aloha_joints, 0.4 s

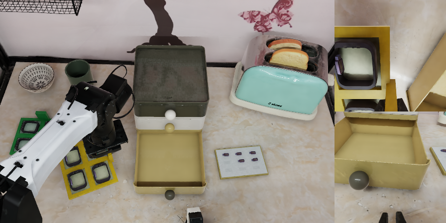R joints 78 98 21 30 64 42, 204 -72 50, 94 10 -32, 11 -99 2, 11. L joints -25 115 102 -77 -2 -48, 351 144 124, 3 3 -100, 40 -92 -2, 10. Camera 5 0 867, 54 -1 -84, 1 -100 2
[-0.430, 2.003, 1.783, -1.336, -0.026, -0.846, 0.10, 1.353, 1.705, 0.367, 0.520, 1.114, 0.741, 0.11]

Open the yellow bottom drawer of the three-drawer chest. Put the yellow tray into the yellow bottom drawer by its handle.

[-0.519, 1.922, 1.758, -1.373, -0.019, -0.534, 0.00, 1.353, 1.705, 0.367, 0.520, 1.114, 0.741, 0.10]
